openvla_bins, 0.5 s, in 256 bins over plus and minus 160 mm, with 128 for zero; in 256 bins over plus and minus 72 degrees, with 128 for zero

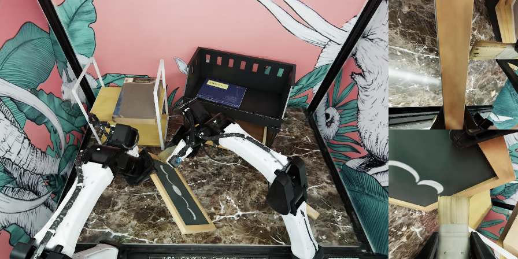R -75 72 827, -66 40 64, -67 -70 -25, 37. L -140 143 763, 41 33 85, 74 -67 -10, 14. Camera 880, 0 -63 -77

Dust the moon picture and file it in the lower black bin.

123 130 130 128 128 128 0 128 125 130 129 128 128 0
